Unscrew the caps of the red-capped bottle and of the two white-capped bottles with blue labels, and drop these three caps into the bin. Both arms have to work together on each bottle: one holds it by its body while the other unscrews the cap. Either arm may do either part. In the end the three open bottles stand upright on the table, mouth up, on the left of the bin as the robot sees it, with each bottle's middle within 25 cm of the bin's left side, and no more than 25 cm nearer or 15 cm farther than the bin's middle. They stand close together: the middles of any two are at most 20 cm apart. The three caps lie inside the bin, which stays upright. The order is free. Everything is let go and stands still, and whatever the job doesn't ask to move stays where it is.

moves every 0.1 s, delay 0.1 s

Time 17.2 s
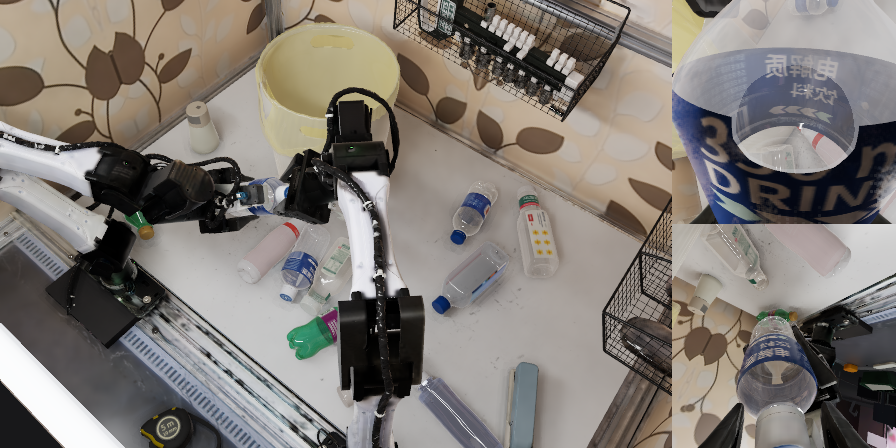C555 R479700406435569533482529406050 L466717418568555548511557419059

R501494497
R501495495
R501495495
R501495495
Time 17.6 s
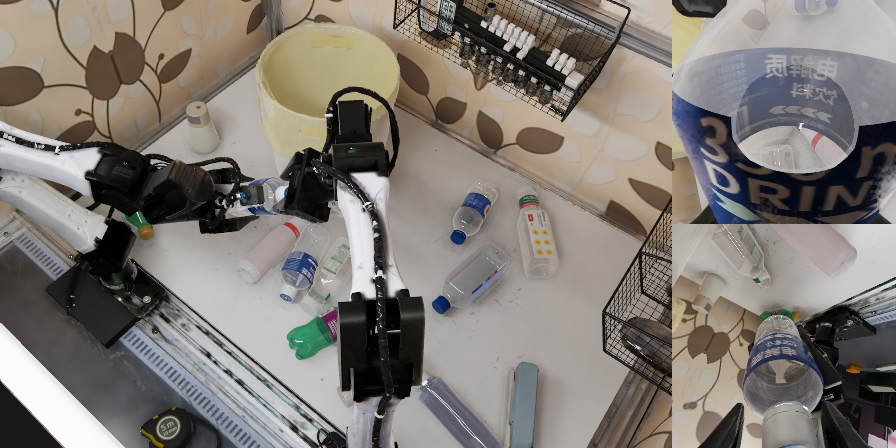C555 R479699406436568534482530406050 L466717417569555548511557419059

R501496497
hold
hold
R500502501499500500460
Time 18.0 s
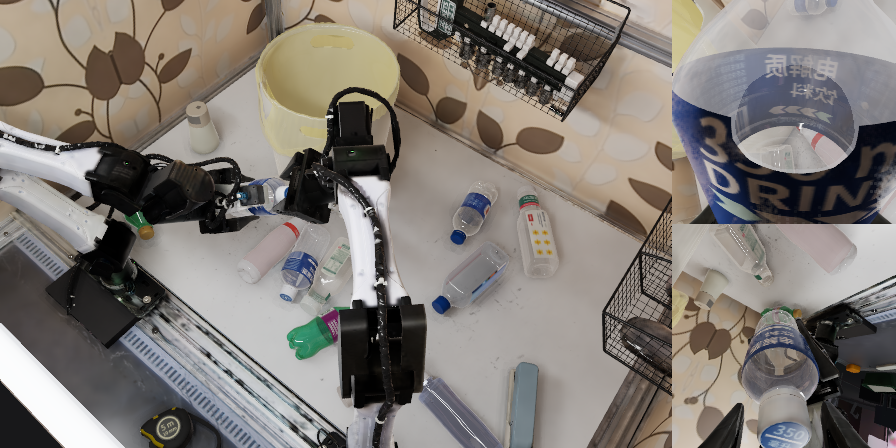C555 R480698405436568535482531407050 L466717417568555548511557419059

R500501501499500500460
R500501501500500500469
R499502498498499500472
R499502498498499500472
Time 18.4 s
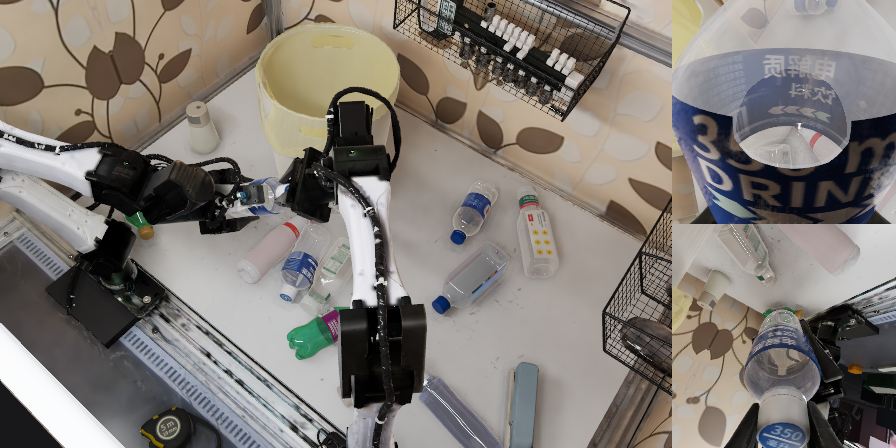C555 R480698406436568537481532407029 L466718417568555548512556418058

R499502498498499500472
R499502498506491495490
R499502498515483491490
R499502498527469483490
R499503498538458477490
R499502497546449472490
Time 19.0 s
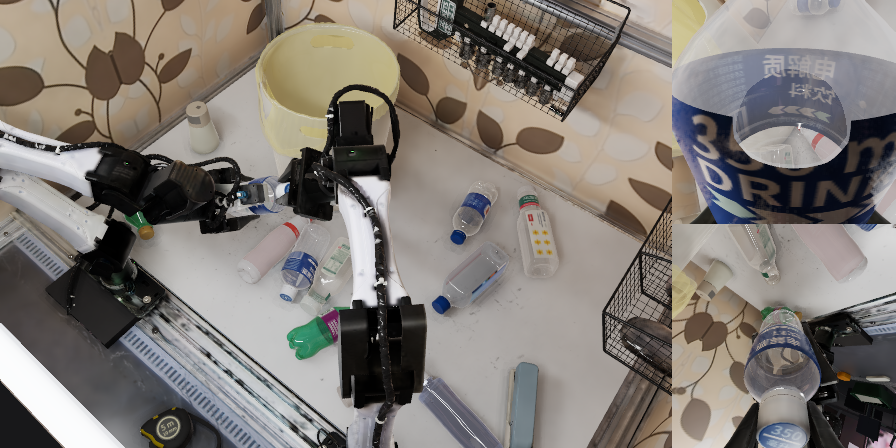C555 R480698406436568537501549413029 L466717418568554549513557419058

R499503498551444469490
R499502499555442468490
R499501500556441468490
R498501501557440468490
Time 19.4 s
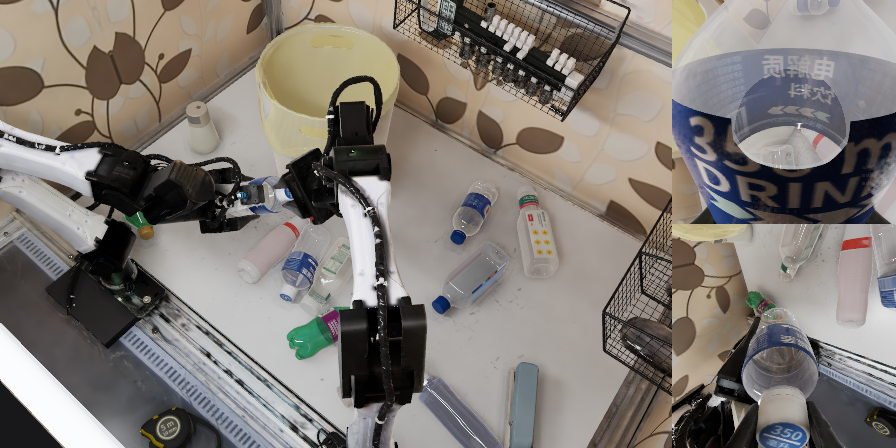C555 R480698405437569536555572458029 L466717418568554549512557419058

R498500501557440468490
R497500502558440468490
R496499502558439469490
R494498503554443471490 L501498499
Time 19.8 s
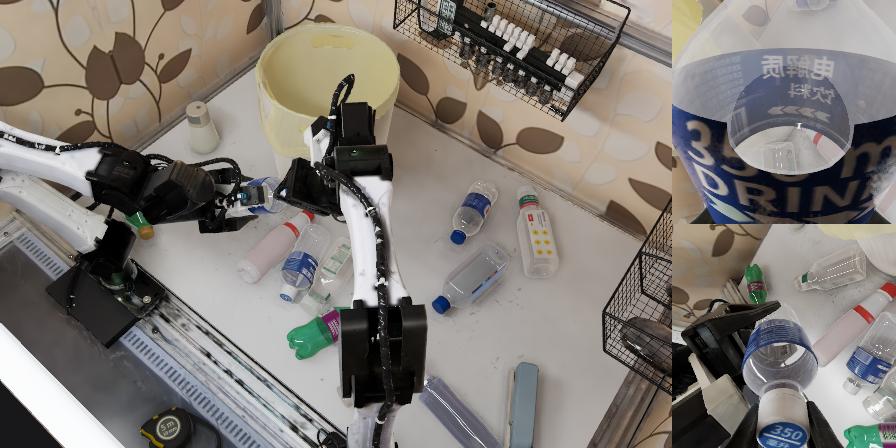C555 R481699404438570535579554530028 L465718418567556549510559420059

R493497503551446474490 L502497499
R496492501536461483490 L502497499498499497490
R499487499524474491490 L502497499498499497490
R504482495514484497490 L502497499498499497490
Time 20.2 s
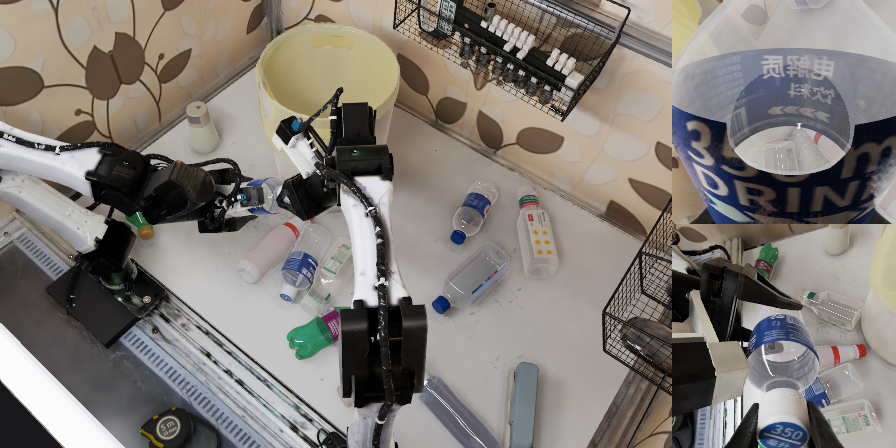C555 R482699404439571536565519573028 L465718418568556548509558419059

R508477494509490500490 L501497500
R504480494506493502490 L499499501
R501485496504495503490 L498501502
R498491498503496503490 L497501502
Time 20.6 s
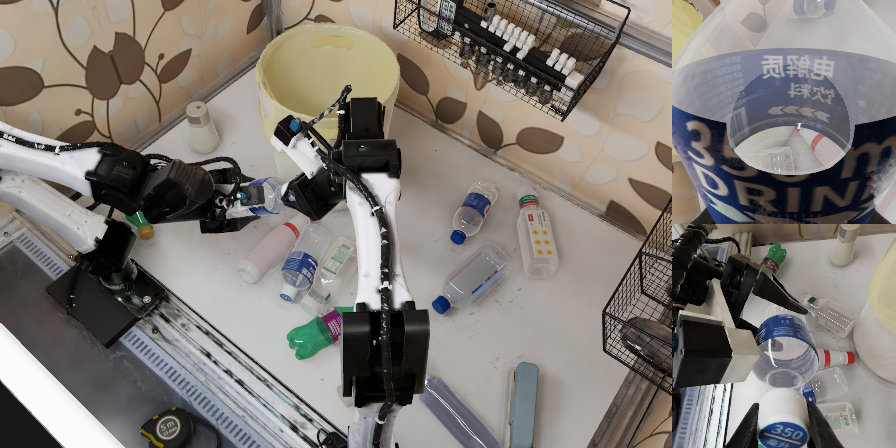C555 R484696403439571535561514578028 L466717417569555547511557419059

R498492499503497503490 L497501502
R498492500503498503490 L498501502
R499492500503498503490 L498500502
R499493501503499502490 L499500502
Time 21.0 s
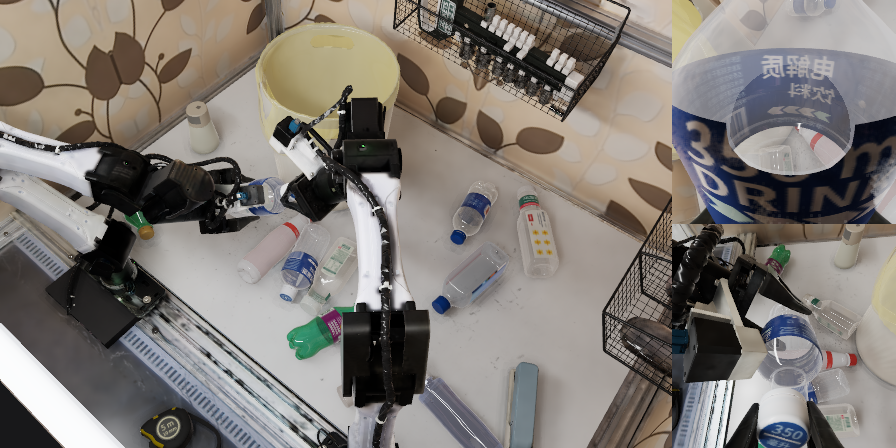C555 R483695402437570534559514580029 L466717417569555547511556418059

R500494501
R500495501
R501495502
R501495502
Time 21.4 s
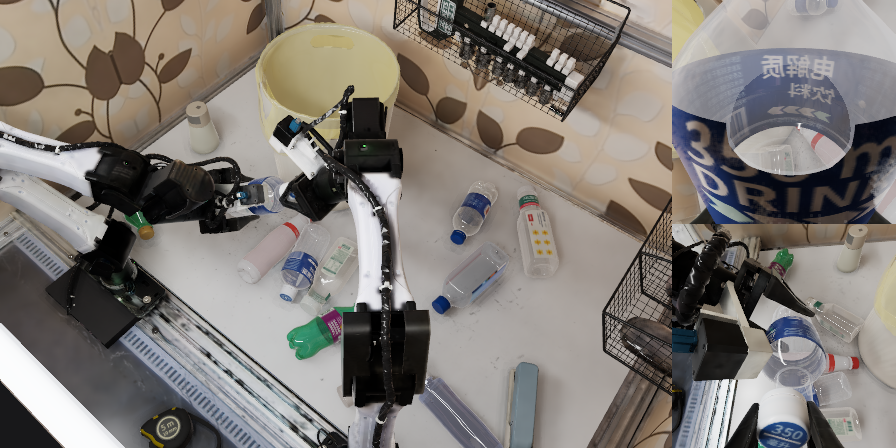C555 R483695402436568534558515580029 L466717418568555548512557418059

R501496502
R501497501
hold
hold
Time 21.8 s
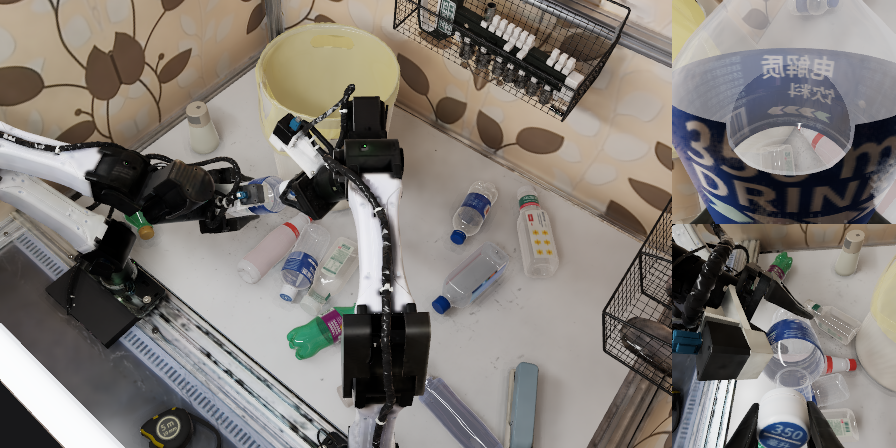C555 R483693402436568535558513580029 L466717418568555548512557419059

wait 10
R504498498 L493504507498496500490
R508494496 L486508515495491500490
R509489499501502500490 L478510524492485498490
R507486500502504500490 L472512531489480496490
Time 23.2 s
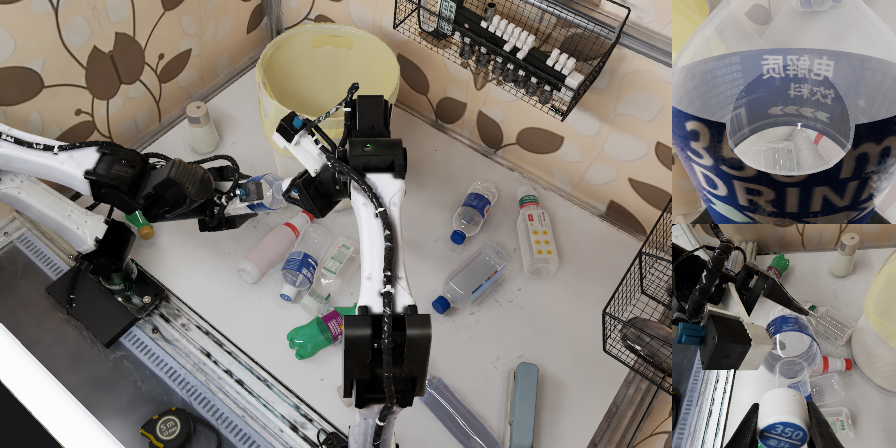C555 R485691403436567538559511580029 L463717421565555552518555419059

R505486504503506500490 L470512531489478495490
R505485507504508500490 L471510530488478493490
R507482514506511500490 L473508529489478492490
R508482519507512500490 L474506529490477491490
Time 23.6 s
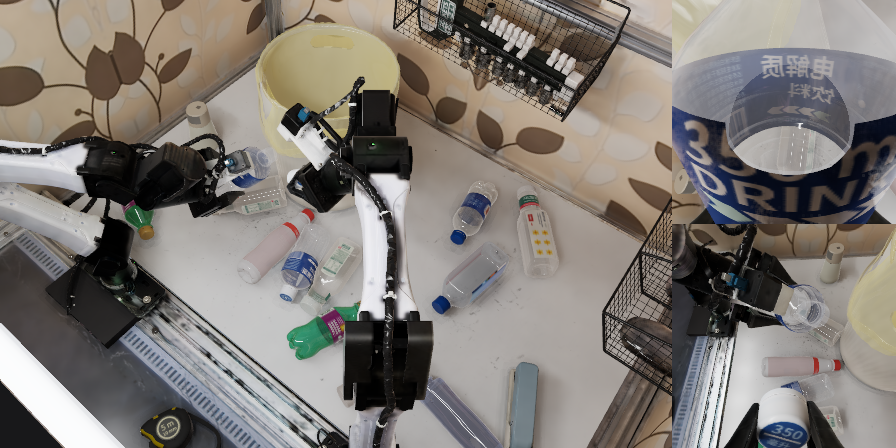C555 R487687405439566544563508577029 L454718433555556563542546422058

R508482524507513501490 L477504529491478490490
R508483527508513501490 L479503529492478489490
R508485530508513501490 L482502531494478487490
R507487532508514501490 L486500532495479486490
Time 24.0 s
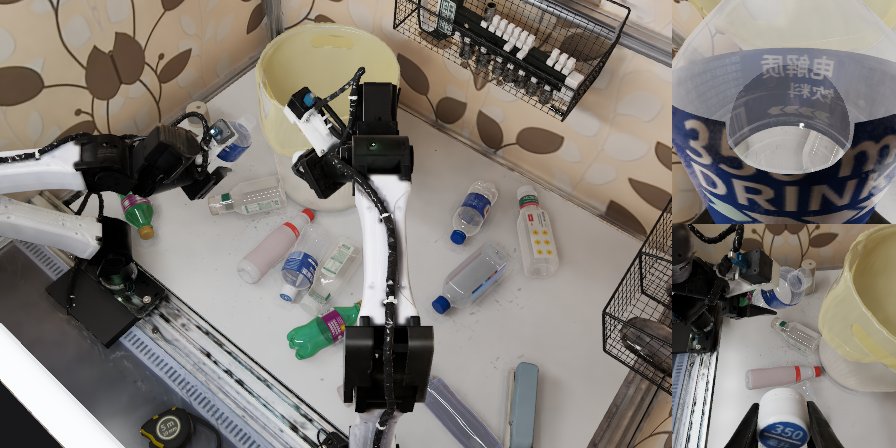C555 R489682411444562555571502570029 L445718444541555572565538434058

R507488533508513501490 L492499537498480485490
R506491535507513501490 L497496540500481484490
R504495530505510501490 L503498531500487487490
R502499529504509502490 L508498532501490487490
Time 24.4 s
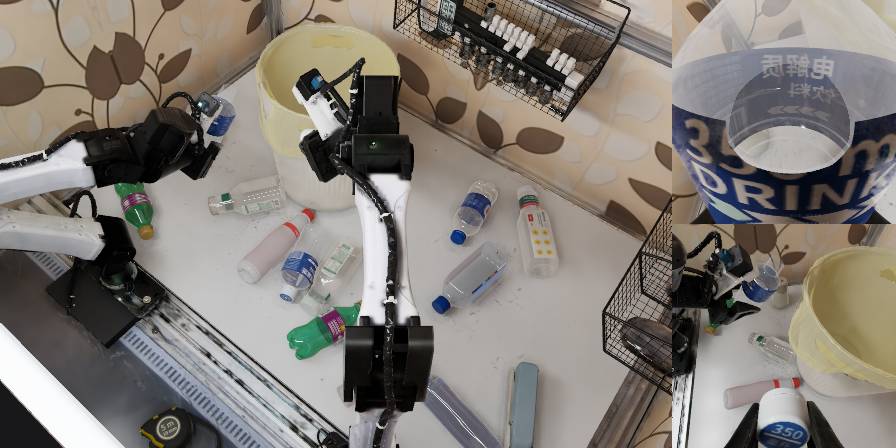C555 R492678418451556567579496561029 L440718456528552581582530452058

R501501528503508502490 L510496536503490486490
R501500529504508502490 L510495543505489485490
R499501523503507501490 L511494531505493487490
R499501523503507501490 L512493532506495488490
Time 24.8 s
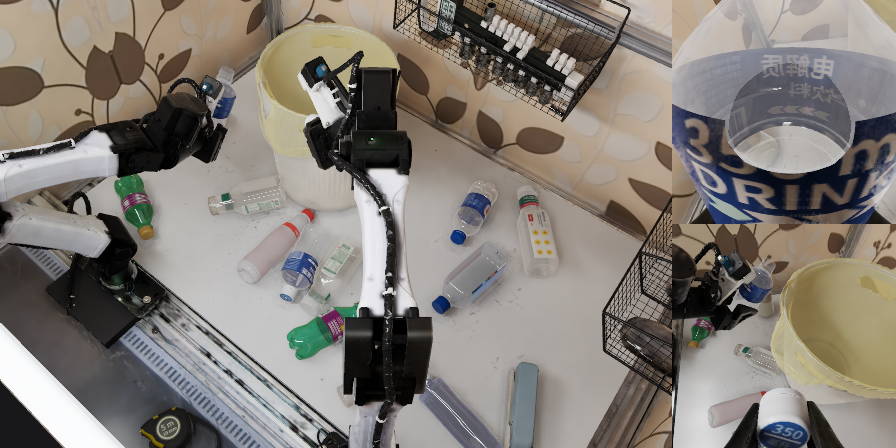C555 R494677424455554572583495556029 L441719468521549584589525463058

R499500524504507501490 L513492536507495487490
R500500528504507502490 L512495545507493488490
R500502525503506502490 L512493535507495489490
R500502525504507502490 L514487537509496488490
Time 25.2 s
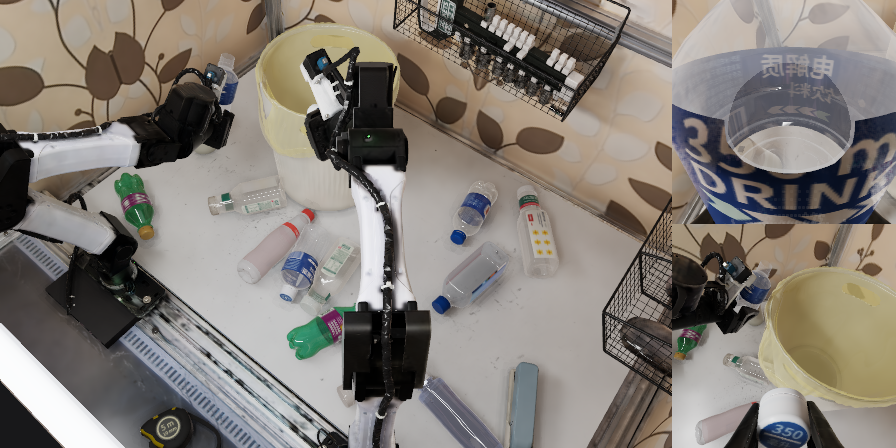C555 R494676429459551576586493551029 L442723478515547587593523472058

R499500525504507501490 L515482541511496487490
R499499527505508502490 L515484549512495487490
R498502524504506502490 L513485538511497489490
R499503525504507502490 L513485538512498490490
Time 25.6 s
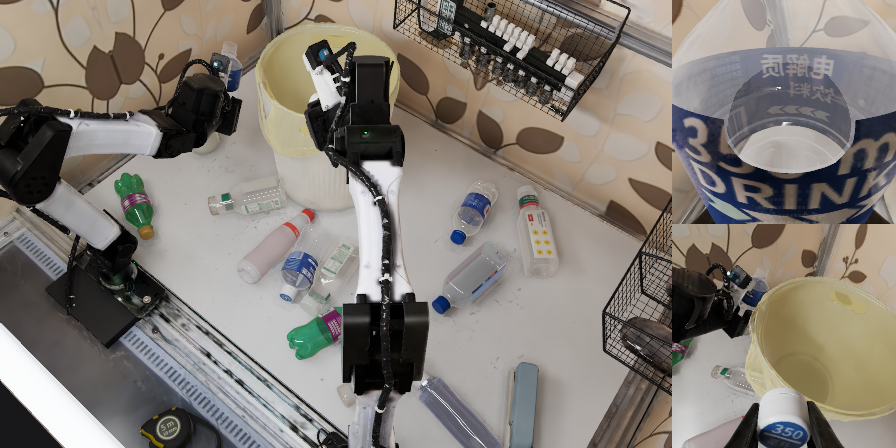C555 R495675434463547580588491546029 L444724490511541590596518479058

R500502526504507502490 L513484541512498490490
R500502528505508502490 L513487549513497490490
R499503524504506502490 L511488538511498492490
R499501524505506502490 L511489537511498492490
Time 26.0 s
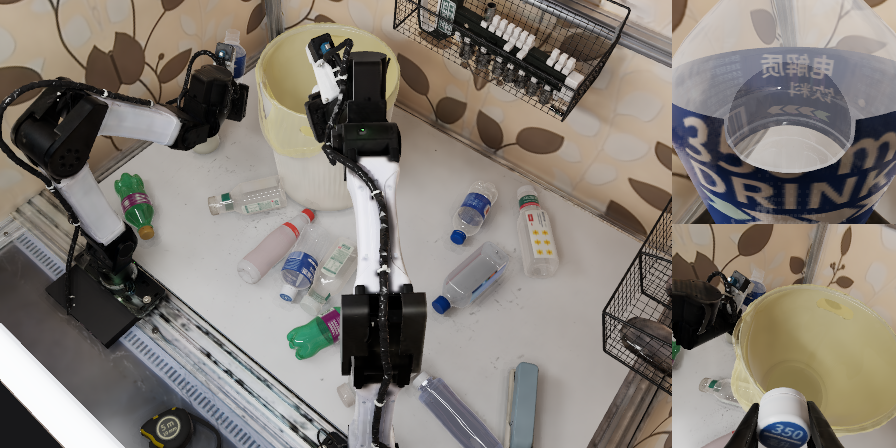C555 R496675439467544584591490541029 L446726502508535593598515486058

R499500525505507502490 L510490540512497492490
R499500527506508502490 L509495547512496493490
R498501524505506502490 L506496537510497495490
R499501523505507502490 L505496535510496495490
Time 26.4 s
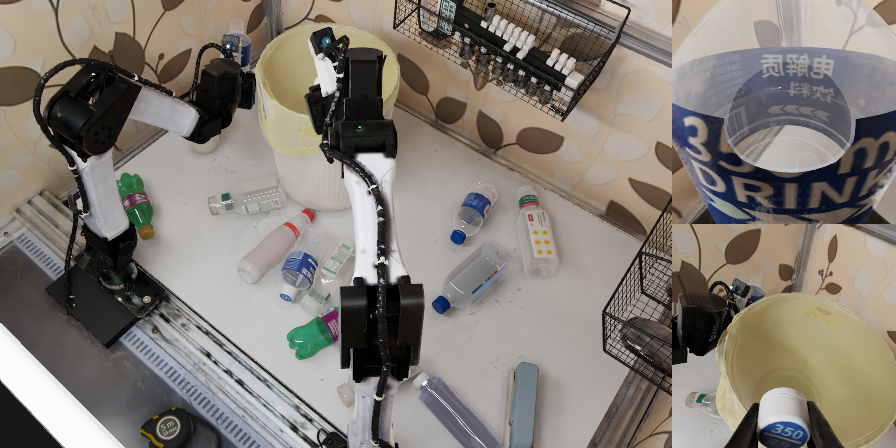C555 R497675444471540587593489536029 L448729513505529596599512491058

R499500524505507502490 L505496538511495494490
R499499526506508503490 L504501545511494494490
R498500523505506503490 L501503535509495496490
R499501523505506503490 L499505532508495496490
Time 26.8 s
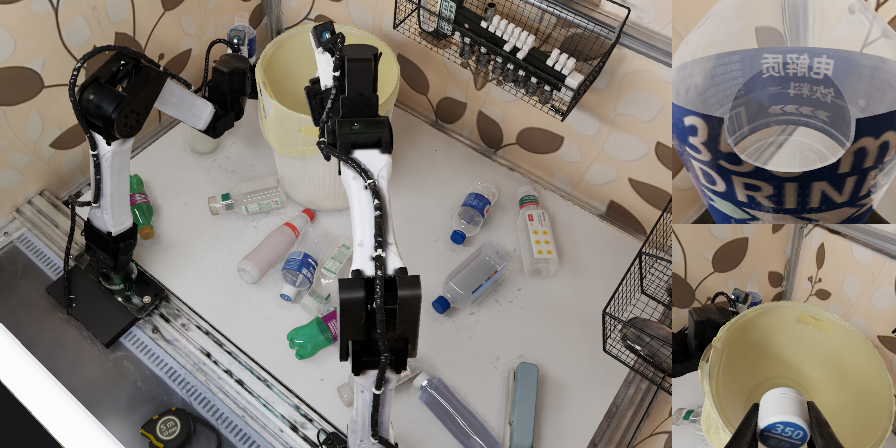C555 R498674448476536590595488530029 L450732525501523597600509497058

R499501524506507503490 L500506534509494496490
R499500526507508503490 L501510540509493495490
R498501522506506502490 L499509529507494497490
R498501522506507503490 L497514526506494497490
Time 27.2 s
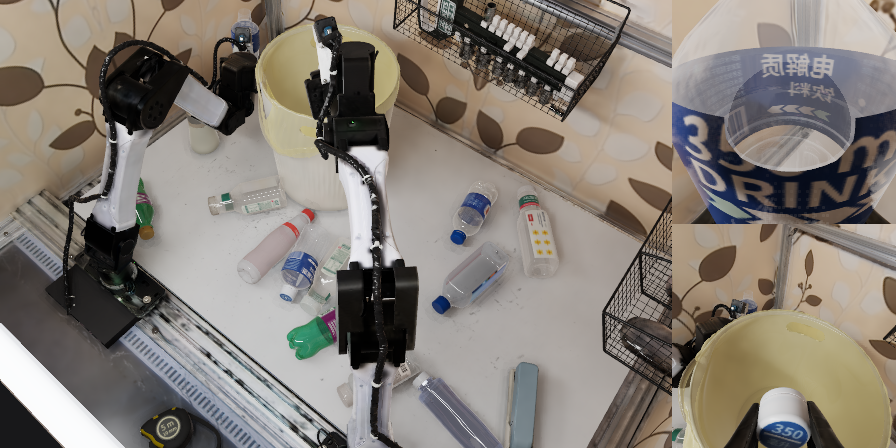C555 R498674453480532593596488525029 L451737535496518598600507503058

R499499523507507503490 L498516527507493496490
R499499523507507503490 L498517528507494496490
R499500523507507503490 L496524522506494497490
R499501521506507503490 L495522516505495497490
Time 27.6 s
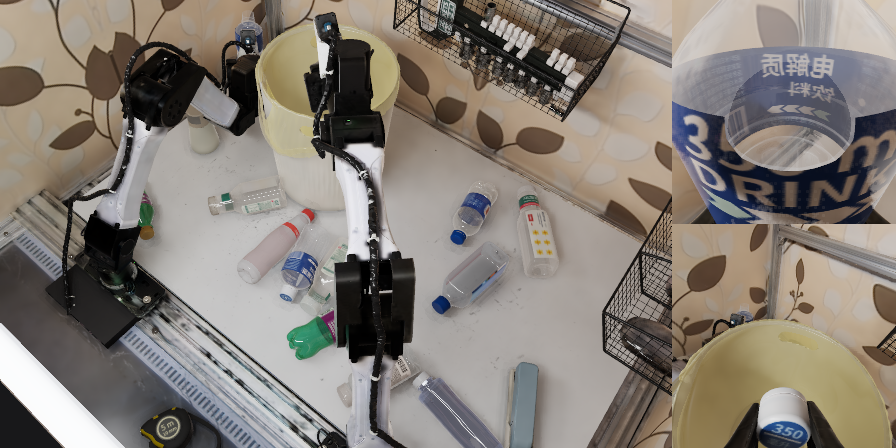C555 R499674458484528595597488520029 L452744542490515598599506509058

R498501519506506503490 L496518514505495496490
R497501515505504503490 L497510509504497497490
R497501513504504503490 L497508506504498497490
R496502513504504503490 L497508504504499497490
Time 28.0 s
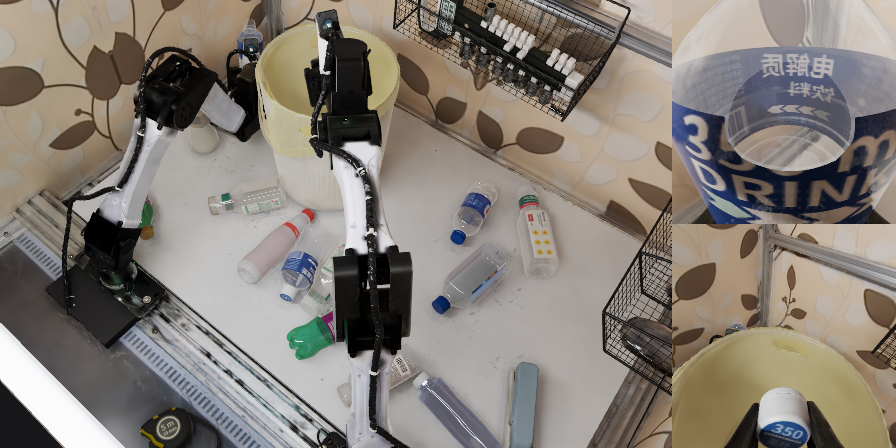C555 R500673460488524596598488516029 L451750545487513598599505512058

R496503513503504503490 L497511504503499497490
R495505513503503503490 L497513503502499497490
R495505512502502502490 L497510503502500497490
R496505510502502502528 L497508503503500497490
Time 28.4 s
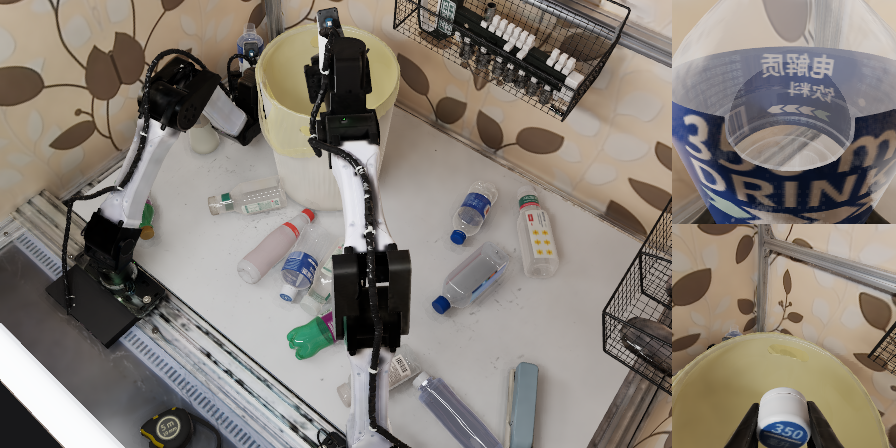C555 R500673462489522597598488513029 L451753545486513598599505513058

R496505509502502502528 L497508503503500497490
R495505508501502502524 L498510503503500497490
R495506508 L498509503502500498490
R495507508 L498505503502500498490
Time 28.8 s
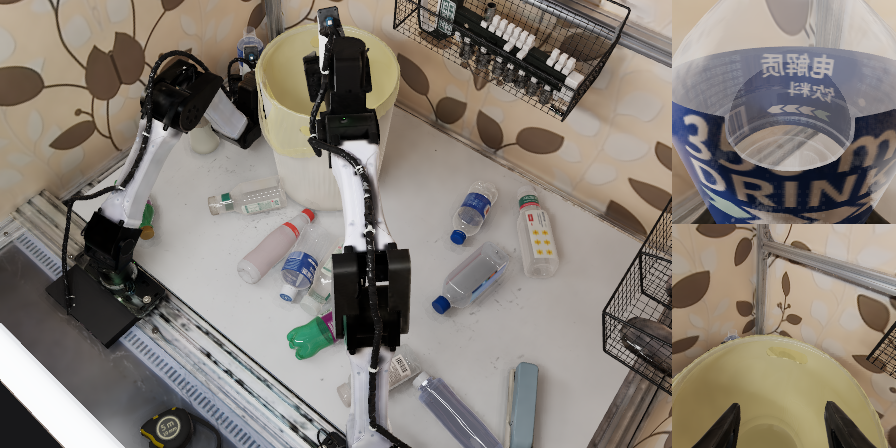C555 R500672462490521597599488512055 L451756545486513598599505513058

R495507507 L498502503502500498490
R497505504 L498501503503500498490
R500501502 L498501503503500498490
R501497500 L498501503502500498490
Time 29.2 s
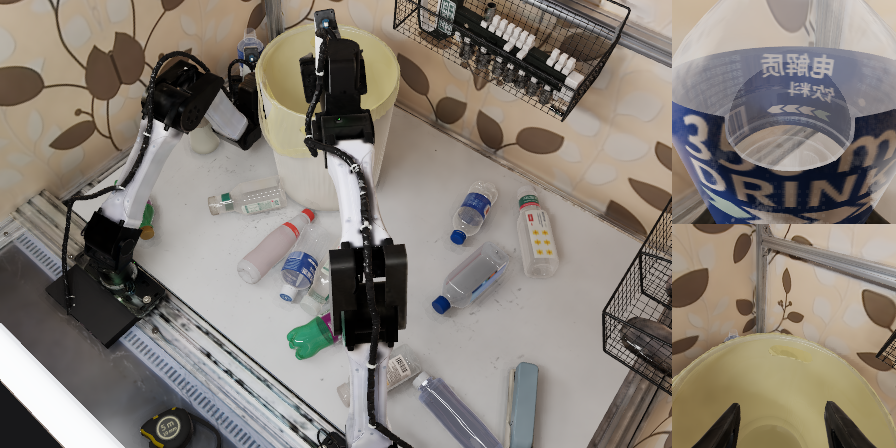C555 R499675464491522597599490512055 L451755545486512598599504513058

R501497500 L497502502
L498501501
hold
L502501500
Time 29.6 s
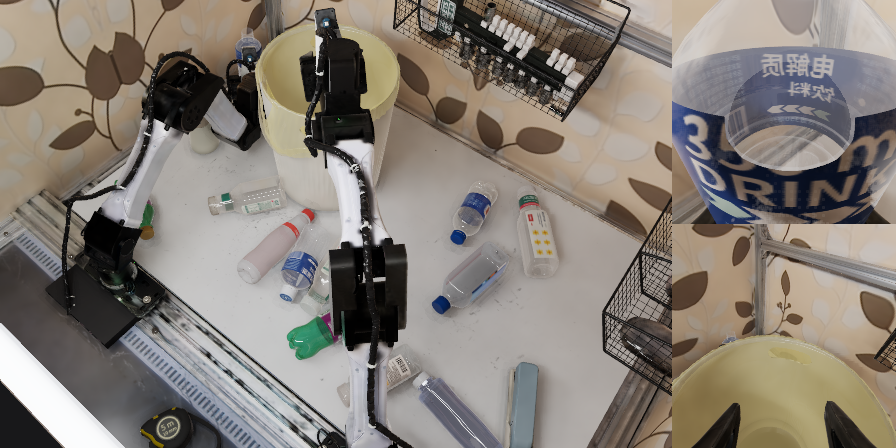C555 R499674464491521597599490511055 L450755545486511598599503514058

L502502500
L502501500
hold
hold
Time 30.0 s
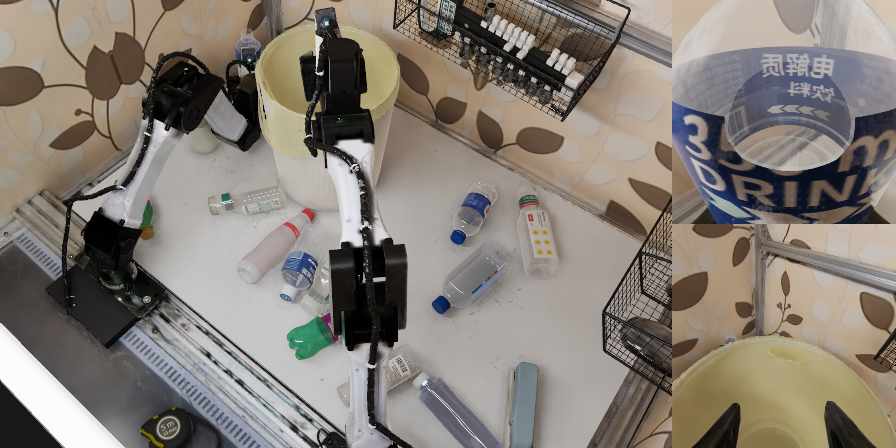C555 R499674464491521597599490511055 L450756545486511598599502514058

hold
L501503500
L501505500
L501508500
L501509500
L501508499
L500509499
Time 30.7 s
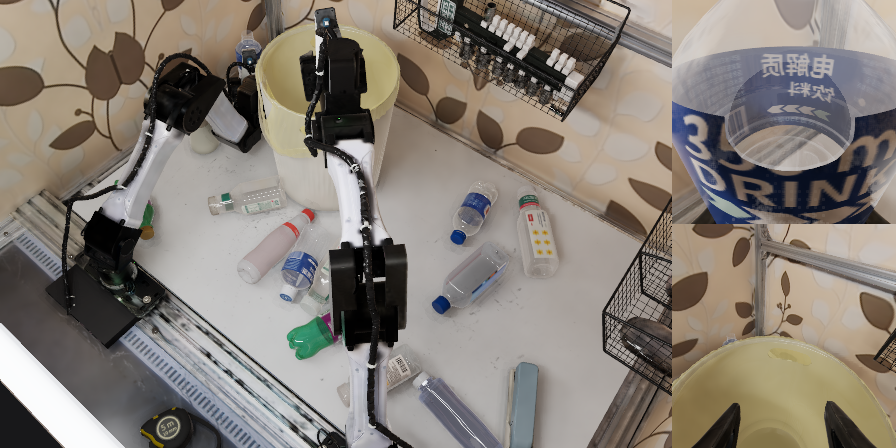C555 R499674464491521597599490511055 L450757546486510598599502514058

L500509499
L500509499
L500508498
L500508498
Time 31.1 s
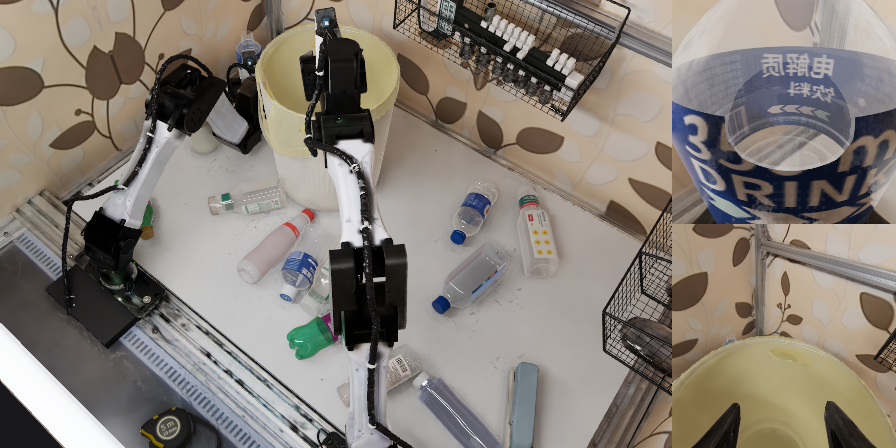C555 R499674464491521597599490511055 L450757546486509599599501514058

L500509498
L500508498
L500508498
L500508498
L500507498
L500507498
L500507498
L500507498
L500507498
L499507498
L500500500500500500490
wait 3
L500500500500500500524
L500500500500500500524
L500500500500500500521
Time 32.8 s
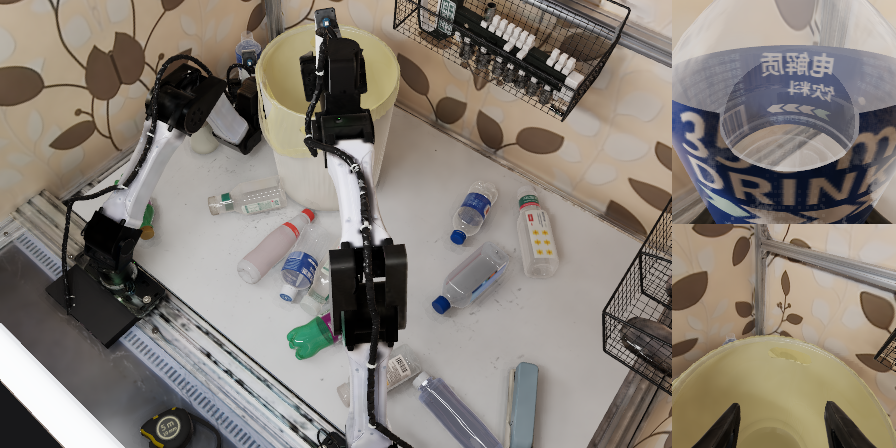C555 R499674464491521597599490511055 L450760546486511598599502514079

L501491501
L501491501
L501491501
R496500496499500501490 L501488495501500499500
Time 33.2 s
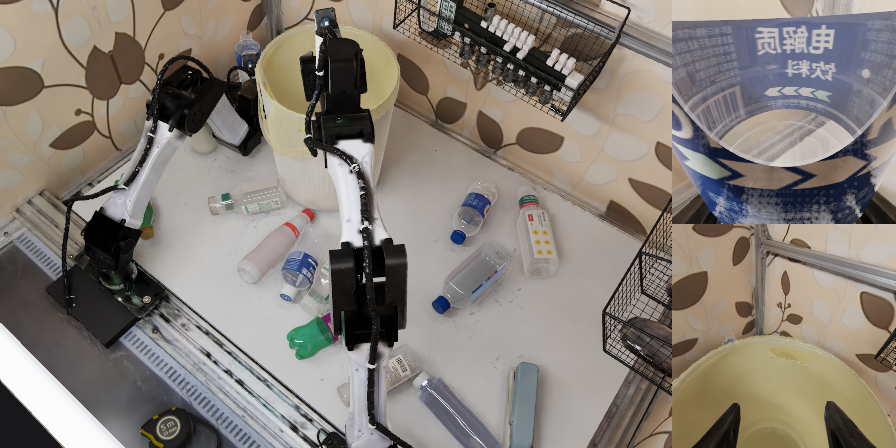C555 R499674464491521597599490511055 L450760546486511598599502514080

R493501493496500502490 L502486488499500499500
R487503487493501503494 L503480476496500499500
R482502481491501504500 L506474468493500498500
R479500477491501505500 L508461468495503499500
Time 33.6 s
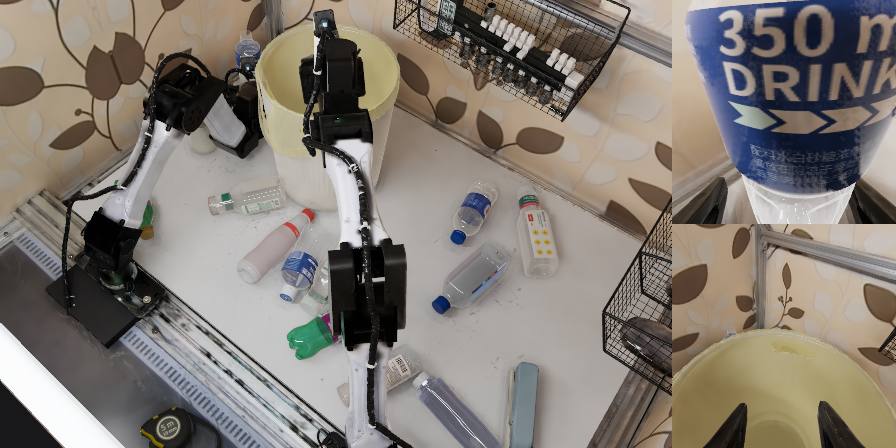C555 R497676463491526596599491511046 L450761541487516598599503513080

R480496473491501505500 L506448472500505498500
R486489473493502505500 L502444481503505497500
R489486473494503505500 L502440488507507498500
R489487474494503505500 L503438494509508499500
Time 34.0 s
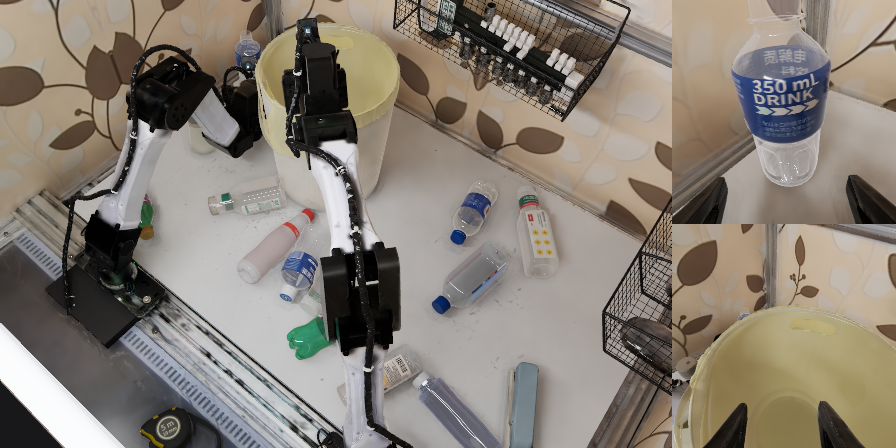C555 R490680457490537593599496512046 L451750530493521597600506506080

R489490474494503504500 L503435495511509500500
R491492478495502504500 L503442498510507500500
R492493477495503503500 L501439499511506500500
R492493476494503504500 L500436498512506500500
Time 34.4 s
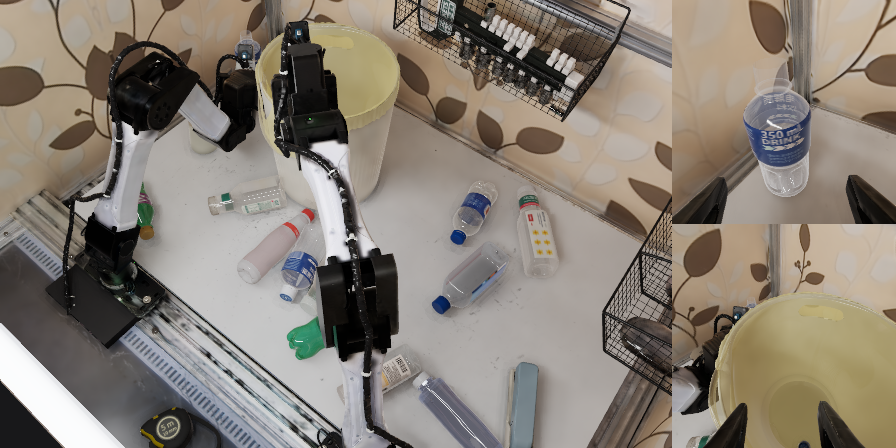C555 R487681452491543590599499511046 L453739528501517599600508498080

R490492473494503504500 L498432496512506501500
R491490477496502504500 L498439497511504500500
R492490476496503503500 L498439497511504500500
R494492475495503503500 L498441495510504501500
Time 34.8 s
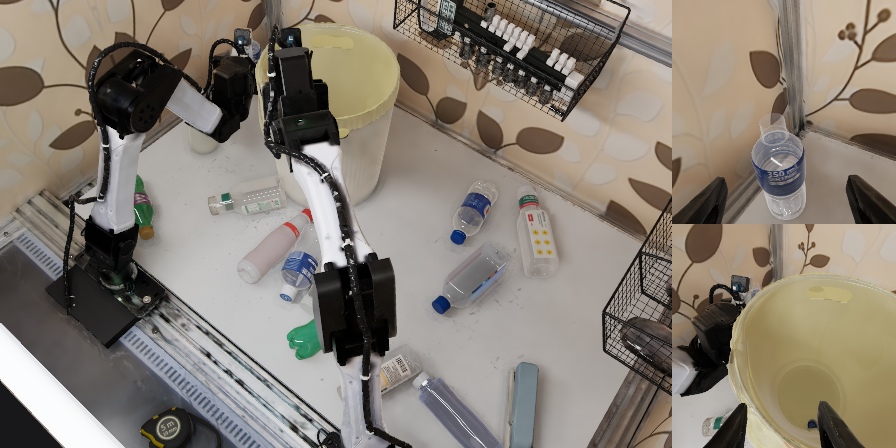C555 R483682447491549587600501510046 L453726527506510599599510493080

R493495473494503503500 L497437493510505502500
R494494476495503503500 L496443494509504501500
R495495476495503503500 L496442492509504501500
R495497476495503503500 L496444491508504502500
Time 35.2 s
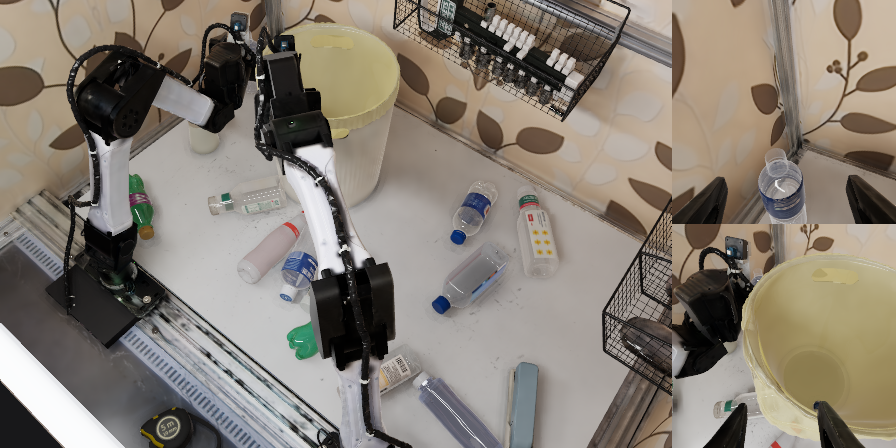C555 R481683442492555583600503508046 L454713525510504599599512489080

R495499474494504503500 L496440489509505502500
R496497478495503502500 L496445491509505501500
R497501478494503502500 L496444489509506501500
R498504478493504501500 L498444487508507502500
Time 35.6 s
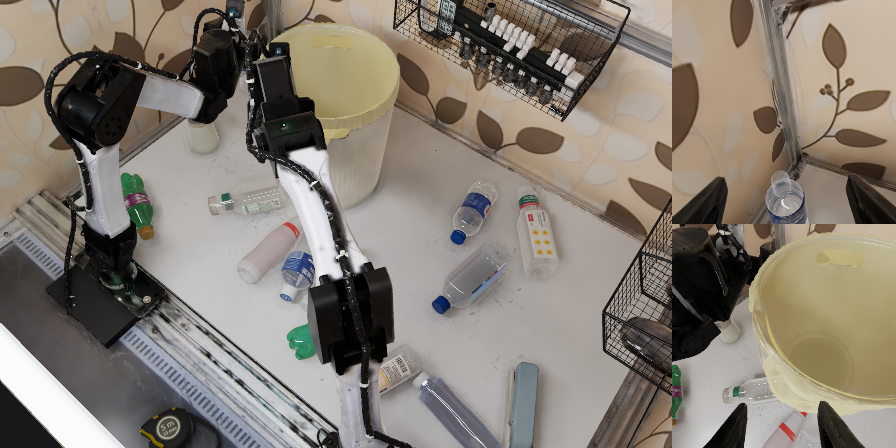C555 R479685437492560579600505506046 L454702523516501599597516484080

R497505476493504501500 L498437484509509502500
R497502479495504501500 L498442486509507501500
R498502479495504502500 L500441483509509501500
R500505479494504501500 L504441480509512501500
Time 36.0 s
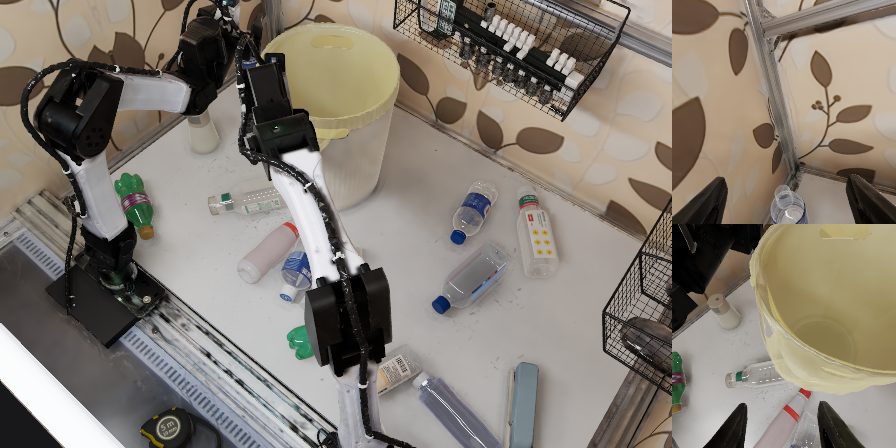C555 R477688433494565575600506503046 L454692519524499597595520477080

R500509477492505501500 L506437476510514502500
R500508480493504500500 L503440480511511500500
R500512479493504500500 L507442476511513500500
R501514479492505500500 L510447472511515501500
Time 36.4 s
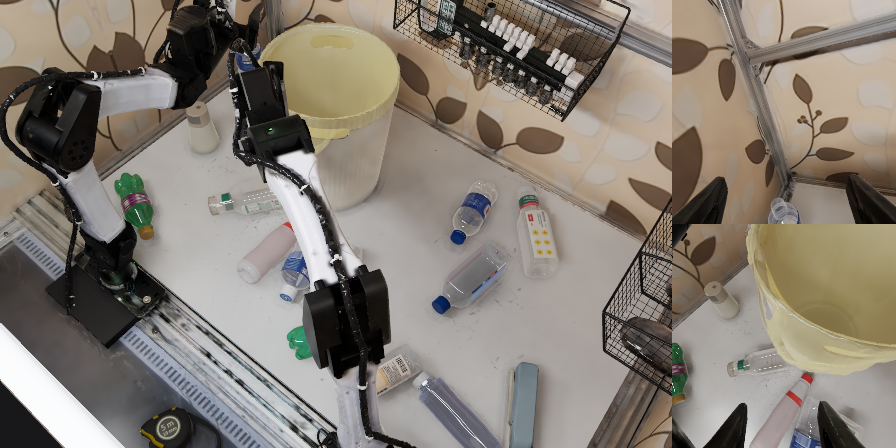C555 R476691429496570571600506500046 L457682513536496593591524466080

R501516479492505500500 L511450470510516502500
R501518477490505499500 L514447464512518502500
R501522476489506499500 L518448460513520502500
R502519478490506499500 L517453463512518501500
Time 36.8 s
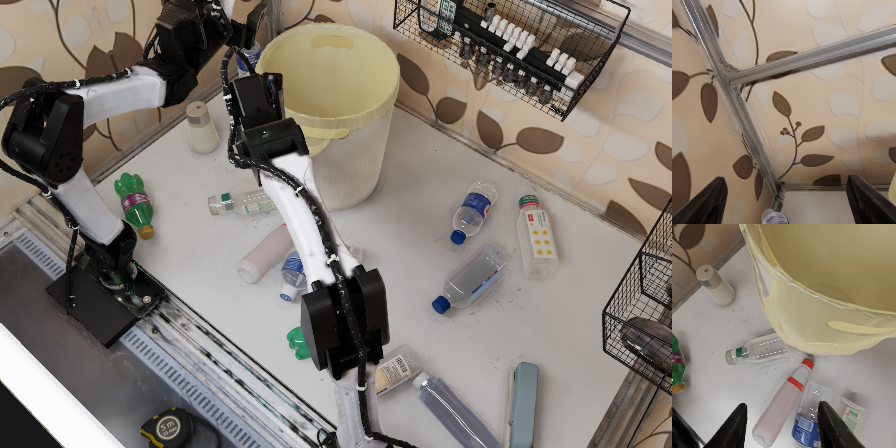C555 R475695425498575566600506496046 L460675505550494586583529453080

R502523478489506498500 L517454460512519501500
R503526478488506498500 L519456456513521501500
R503525480489505498500 L516458460512519500500
R503529479488506497500 L515458457513520499500
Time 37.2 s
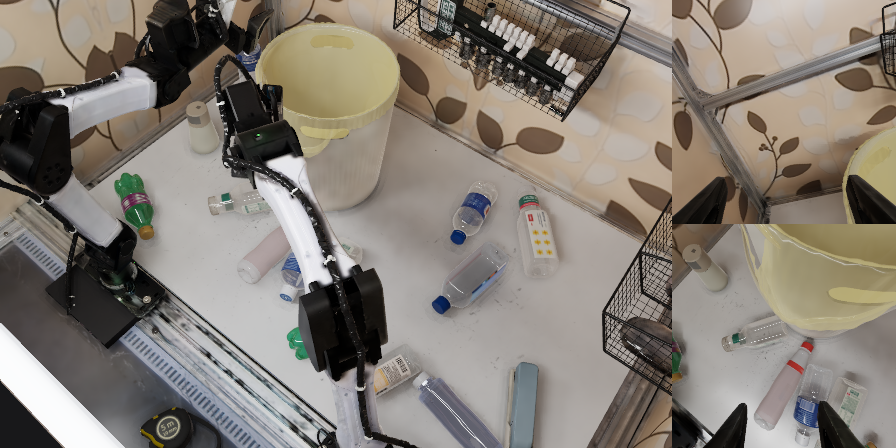C555 R475699421500580560599506491046 L466670496566492575572534440080

R502531479487506497500 L516460453514521500500
R502528481488506497500 L513463458513518499500
R502532480487506496500 L512464454513520499500
R503536479485506495500 L511466451513521499500
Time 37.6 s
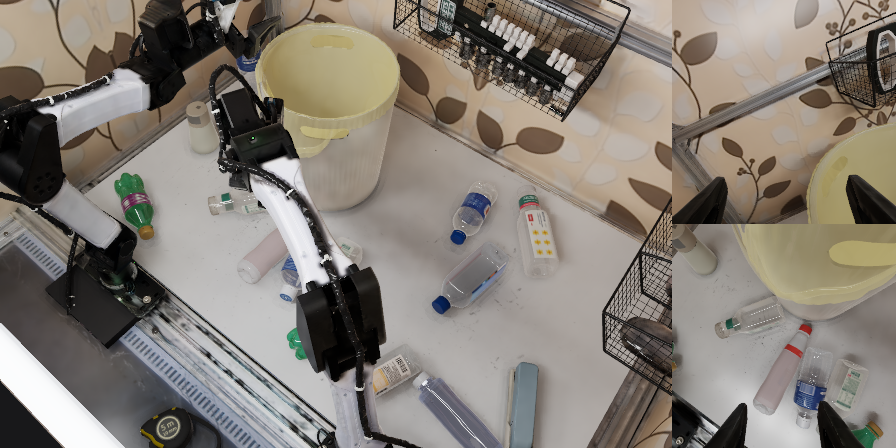C555 R474703417503584554599505487046 L471665487578489561560540430080

R503534481487506495500 L508470457512518499500
R503536480486506495500 L508470453513519499500
R504536479485506495500 L507473450513521499500
R504531481487506495500 L505476456511518499500
